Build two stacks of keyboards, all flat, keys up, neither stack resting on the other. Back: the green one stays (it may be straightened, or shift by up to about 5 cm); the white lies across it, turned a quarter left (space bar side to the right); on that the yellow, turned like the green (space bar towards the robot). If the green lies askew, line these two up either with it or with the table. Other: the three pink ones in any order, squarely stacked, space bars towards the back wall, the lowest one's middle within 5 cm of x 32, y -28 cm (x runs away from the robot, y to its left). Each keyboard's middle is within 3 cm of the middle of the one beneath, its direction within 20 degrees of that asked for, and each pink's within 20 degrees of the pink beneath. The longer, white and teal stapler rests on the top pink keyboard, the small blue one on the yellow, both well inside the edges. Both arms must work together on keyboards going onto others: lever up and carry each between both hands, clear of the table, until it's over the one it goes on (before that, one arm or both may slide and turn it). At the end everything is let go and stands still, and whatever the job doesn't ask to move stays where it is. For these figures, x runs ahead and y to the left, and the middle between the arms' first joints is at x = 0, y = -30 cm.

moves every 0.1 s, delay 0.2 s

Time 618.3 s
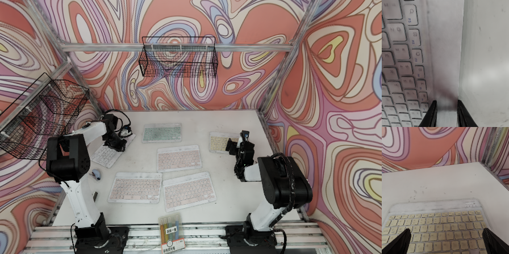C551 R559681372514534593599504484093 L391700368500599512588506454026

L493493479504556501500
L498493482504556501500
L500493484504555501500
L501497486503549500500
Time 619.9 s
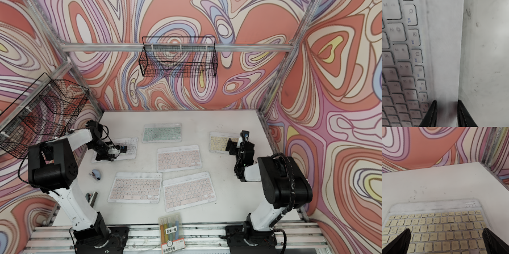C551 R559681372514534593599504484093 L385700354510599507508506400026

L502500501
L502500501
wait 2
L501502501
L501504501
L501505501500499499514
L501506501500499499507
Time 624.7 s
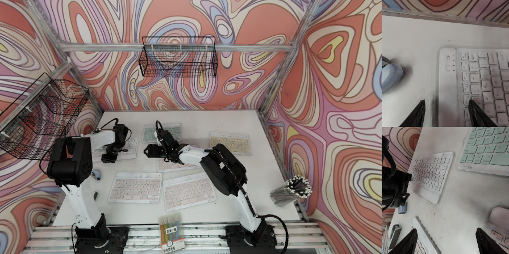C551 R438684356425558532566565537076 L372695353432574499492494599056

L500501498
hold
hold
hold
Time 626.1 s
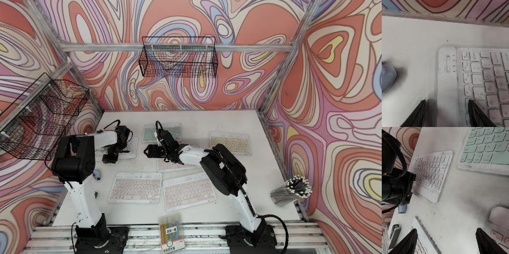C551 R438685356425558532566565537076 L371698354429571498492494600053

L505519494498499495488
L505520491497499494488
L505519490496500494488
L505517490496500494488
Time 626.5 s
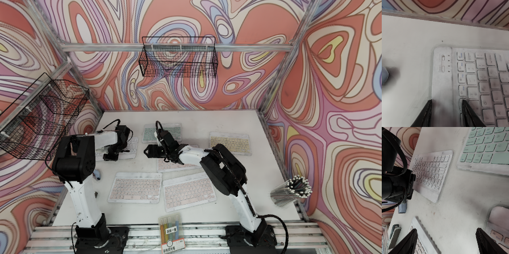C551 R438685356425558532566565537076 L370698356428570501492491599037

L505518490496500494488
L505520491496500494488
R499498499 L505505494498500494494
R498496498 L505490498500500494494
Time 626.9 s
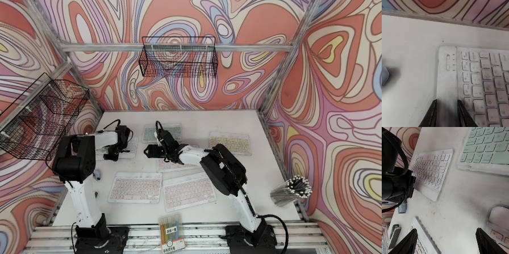C551 R438685356425558532566565537076 L370698356428570500491491599026

R498496499 L497492499499506494494
R497497500 L489494501498513495504
R492492503501500502500 L478494510498525496500
R488488506502500503500 L471495521499535496500
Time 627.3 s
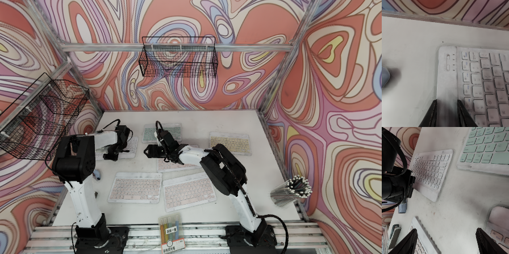C551 R438685356425558532566565537076 L370698355429570501493492599026

R483489507502500503500 L473496532500542497500
R479489508502500503500 L480496541501548498500
R475492508 L495495546502552499500
R474496508 L506493548501555500500
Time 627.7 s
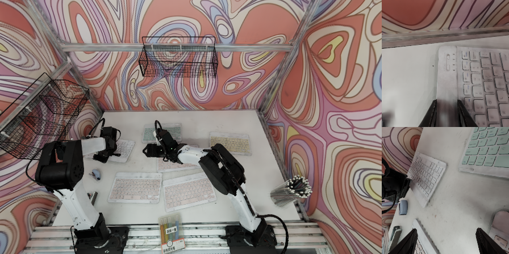C551 R436684357424557532565566537076 L360697357432571516518496598026

R471499509 L520496546500556500500
R470502509 L530499543499556500500
R467503511 L542492539501555501500
R466504512 L549484537503553502500
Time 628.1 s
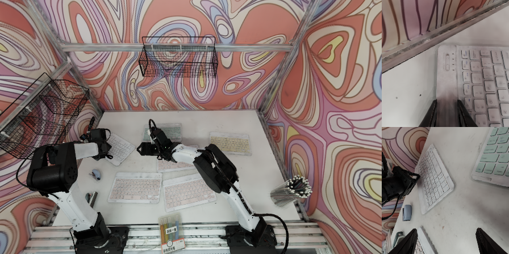C551 R427684359422554532563567539076 L358698368445573541557496582026

R473511509498502497500 L548490528502545501500
R482517504497502495500 L546495521502538500500
R493516501497502495500 L535494514503527499500
R499509501498502496500 L524494510503518499500
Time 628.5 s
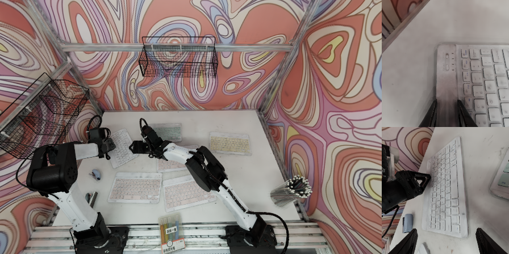C551 R416686363422553532562568540076 L369698377467574558586498551026

R500501502499502497500 L515494506504511499500
R499495503 L512494505504508498500
R498493503 L511494505504507498500
R499495503 L510494504504507498500
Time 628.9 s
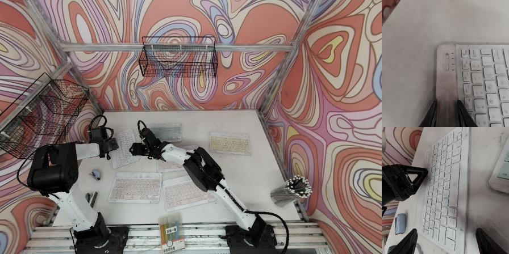C551 R416691362424557530565566538076 L374698379475575561592499539026

R499496502 L509494504504506498500
L507495503503504498500
L504495503503502499500
L502495503
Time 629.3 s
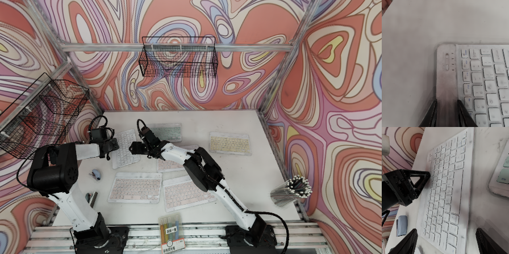C551 R415689363424557531565566537076 L376698379478574563594498534026

L500495503
L499495503
L499495503
L498495503
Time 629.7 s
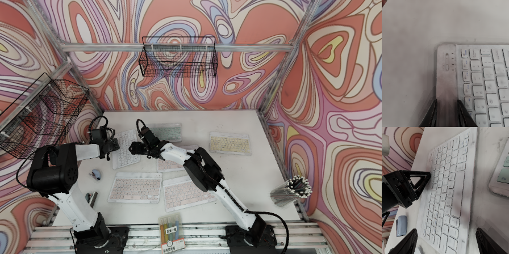C551 R415689363425558532566566537076 L377698379480574564595497532026

L498495503
L498495503
L498496503
L498495503
L498496503
R495494501501500502500 L497496502505499491500
R490488502502500504500 L495496502509499482500
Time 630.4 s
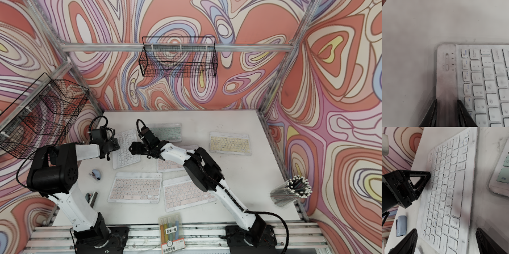C551 R415689363425558532566565537076 L377698379481574564594497533026

R489489501502500504500 L497496502511499476500
R490493498 L496495502511499474500
R487497495 L500487505510501482500
R484499495 L504479508510502490500
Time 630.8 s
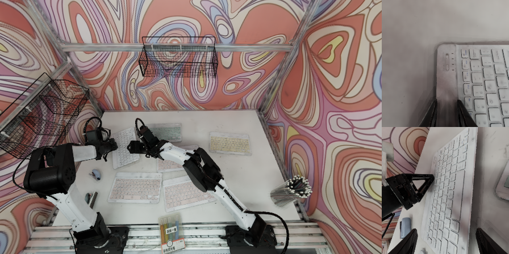C551 R413687363423556532564567538076 L376698379491572568592480534026

R481497493 L503473511509502499500
R481497491 L500468513508502505500
R485494492 L498465512504501511500
R488491493 L497463510500500517500
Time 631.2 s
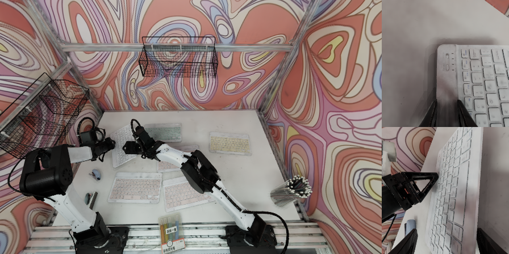C551 R407685362422553532562568539076 L376694380498568573589468533026

R493491495499501498500 L496461507497499520500
R492488493 L497462503495498520500
R502484494499500499500 L505482505493499515500
R512480497499500500500 L514503509490500511500
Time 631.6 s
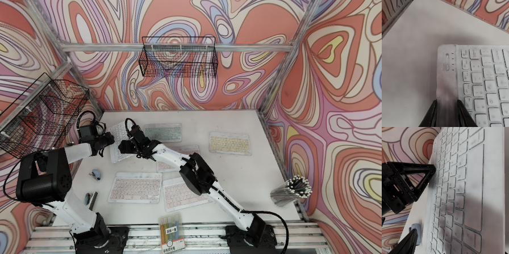C551 R404682362423554535564567538076 L377683382489566574593480531026

R526484504499502500500 L529512518491503507500
R536479513499503501500 L542513526493505503500
R540468523502504504500 L547511531495505501500
R540461530504505507500 L547507533497504499500
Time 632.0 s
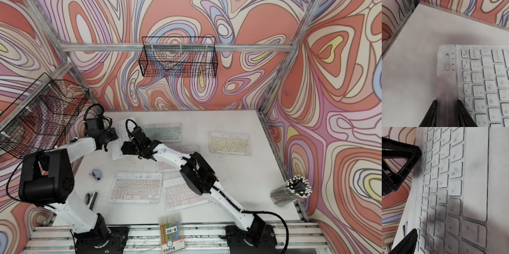C551 R409686361428560534569564534076 L383680386483568571595493529026

R540460530505505508500 L546506533498503499500
R539462528505504507500 L545509532497503499500
R538465526505503506500 L544511531496503500500
R538467525505503506500 L544511531496503500500
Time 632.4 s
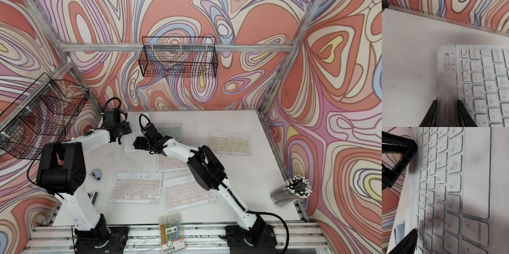C551 R424686369432562538573563526076 L400679397489568572597493522026

R538467524505502505500 L545511530496503500500
R538468524505502505500 L545511530497503500500
R539468524505502505500 L545510530497503501500
R539469523505502504500 L545511529497504501500
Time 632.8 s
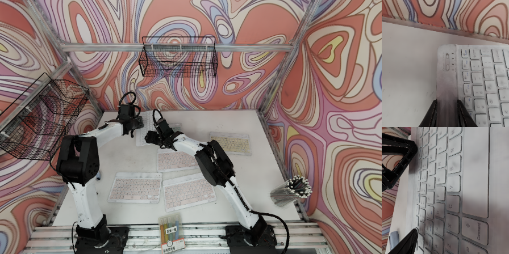C551 R438685378435563543575563520076 L416679408494569573599492515026

R533471518505501504500 L538512524496503501500
R526473514504500504500 L531513519496502501500
R517488506503498502500 L515526506494500499500
R509502501501497501500 L503539497493499496500
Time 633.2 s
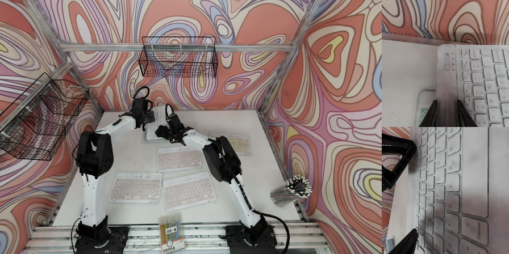C551 R451685387438563547576564515076 L431678418499568574599492509026

R505505497501497501500 L496543491493499494500
R505504498501497501500 L493543491495500492500
R510493500504497503500 L494535495498500491500
R514479504507497504500 L493526498500501492500
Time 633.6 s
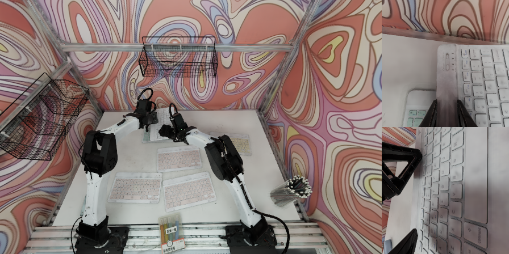C551 R454687388438564546576563514076 L434684417502571571599489509026

R523475507508498504500 L493518500501501496500
R531471508507499504500 L494511503502500499500
R531463507507499504500 L494506506503499506500
R528459506507498504500 L494505506502499513500
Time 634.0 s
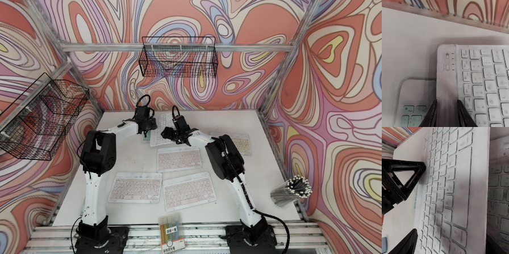C551 R458690387438564545576563514076 L432693413507573568598483509026

R518475502505497502500 L494511505501499513500
R510495497502497501500 L495516504500499511500
R504501495500497500500 L496522505500500508500
R503501494500497500500 L494527505500500506500
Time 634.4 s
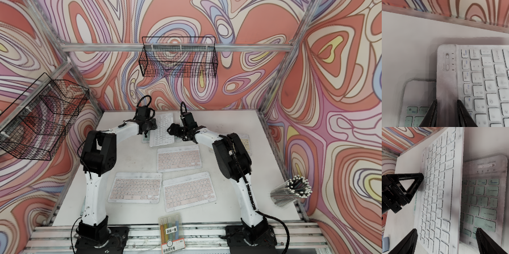C551 R466686390438562548575564515076 L432693413502573569599488509026

R502498496 L493525506500499505514
R503498496 L493520505500499504507
R503498496 L493513503500499504509
R503498496 L492512501498499505500
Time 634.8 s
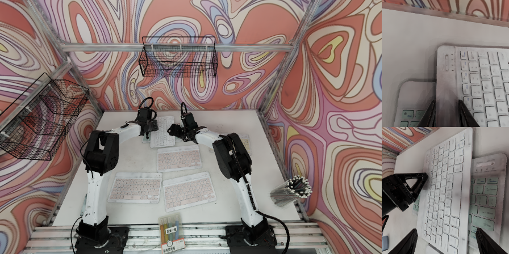C551 R466686390438562547575564515076 L432696414501572569599490509033

R503498497 L493480504501499504511
R503496499 L494447508505499503509
R514479500503500502500 L503452502503500501505
R526465501505501503500 L512465493500501500500
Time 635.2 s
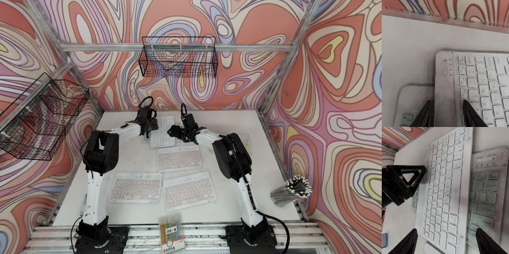C551 R466688388437563545575564516076 L433693416502570571599489508043

R546465500504503503495 L530484485497503497500
R558466501504504502495 L544502479493504495500
R565477498502504501494 L553513478491505493500
R565488495501503500500 L554514480491505492500
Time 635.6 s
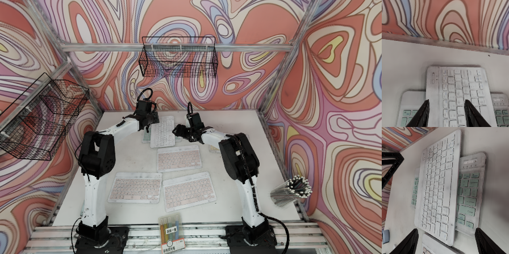C551 R477683387437562547575564515073 L439679416506566575599485506046

R564495492499502500494 L552514482491504491500
R562496491499501499500 L550517482491504491500
R562494491499500499494 L549521481490504491500
R563494489499500499500 L550524479489504492500
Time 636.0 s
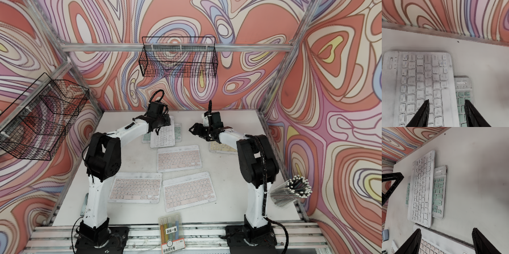C551 R500681387441562551576564509065 L458678410518567572597475499046

R563495487498500499494 L551525479489505492500
R563498486497500499500 L552525480489505492500
R562504489495500499494 L551526480490505492500
R562509491494499499500 L551527480490504492500
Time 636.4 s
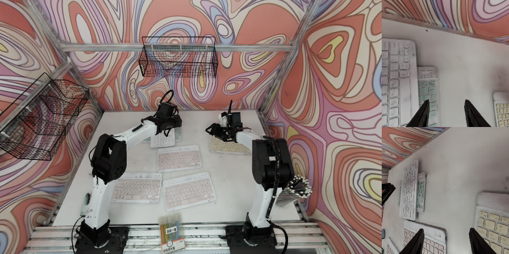C551 R524680386444563553577564505058 L477676404531567568592462494046

R562508490494499500494 L551528480490504492496
R561506491495499500500 L552526482491504492500
R561509488494499500494 L552525482491505492500
R560513486493499501500 L551525483492505492500
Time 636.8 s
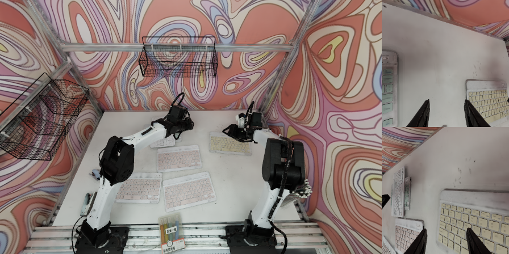C551 R547680384448566555578562500051 L495676397544565562587451491044

R559513485492499501494 L551525483492505492500
R559513485492499501500 L552526483493505492500
R548513486492498502500 L545527487493504494500
R536513486493498503500 L537528489494503495500
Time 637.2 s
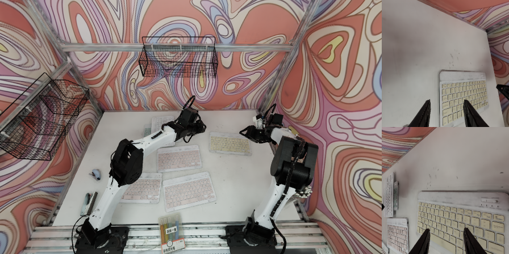C551 R571681382452568555579561495043 L513675391555562556579440488043

R512526485492497505500 L518544494494501500500
R495537483491497506500 L502560496494500504500
R488533487492497506500 L495557499495499505500
R488525490493498506500 L493551500495499506500
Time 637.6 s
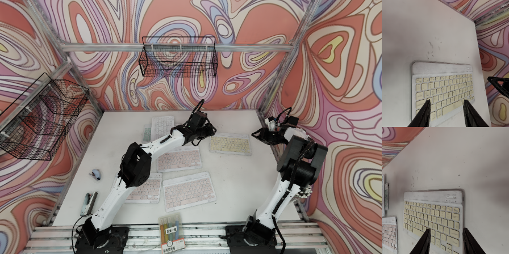C551 R585684380454570554580559492042 L526677386563559551573433487043

R491514495496498505500 L494539502496499505500
R492508496497498504500 L495531503498499504500
R492508496497499504500 L495529503498500504500
R492508496496499504500 L495530503498500504500
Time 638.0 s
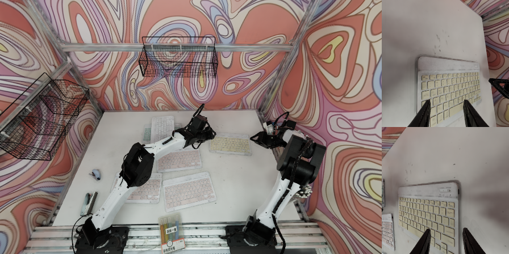C551 R584689377452571551579560491042 L526683385562561550574434489043

R493508497497499504500 L494529502497500505500
R494507497497499503500 L494521502498500504500
R495504498498499502500 L495508502
R496500499 L497497502
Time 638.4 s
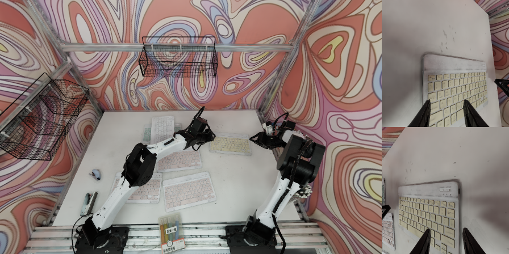C551 R584691377450570550578562491042 L525690385560563549576435490043

R498498500 L499495501
L500495499
L500495499
R501499501 L500495499
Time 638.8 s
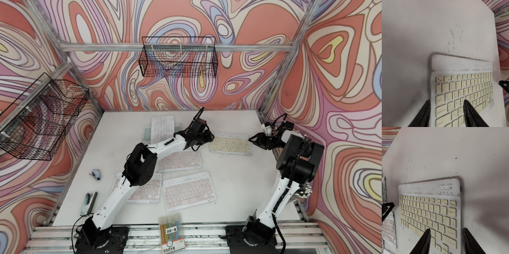C551 R582692377448570549577563491042 L524692386559564549576436490043

R501499501 L501495500
R501498501 L501494500
R501498501 L501494500
R501498501 L501494500
